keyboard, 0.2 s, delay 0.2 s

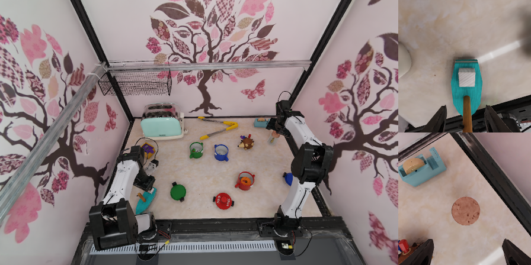R 456 715 616, 31 86 40, 82 -3 -58, 82. L -271 779 308, -1 100 -4, 91 -1 -42, 43. Camera 879, -1 76 65, 100 1 0

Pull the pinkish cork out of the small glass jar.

R> f2
